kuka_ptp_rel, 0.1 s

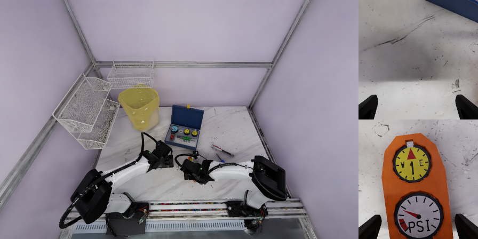R joints 64 95 50 -33 20 58, 189 -49 32, 41 3 -91, 6 -100 0, 93. L joints -40 76 42 -35 -10 -41, 235 142 68, 38 -11 -92, 2 -99 13, 93. Camera -128 64 901, 64 -2 -77, -2 -100 2

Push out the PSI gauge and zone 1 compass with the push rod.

R: PTP_REL {A1 -0.26, A2 -2.30, A3 -0.46, A4 -0.15, A5 0.19, A6 -0.82}
R: GRIP(92.9)
L: GRIP(92.9)
